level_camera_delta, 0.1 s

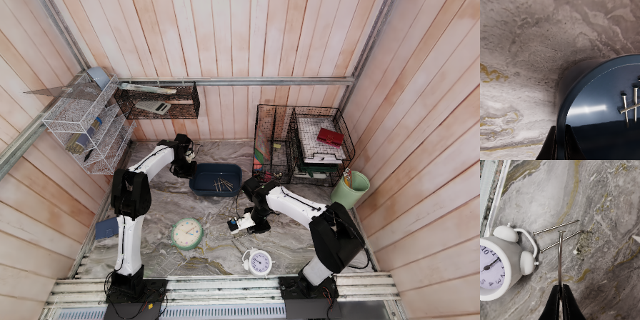R 37 810 303, -27 94 -20, -38 9 92, 2. L -235 827 576, 18 98 12, 98 -18 -5, 5. Camera 882, 0 77 63, 100 1 0

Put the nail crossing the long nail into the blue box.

R488493531507503499498 L500504498499499501495
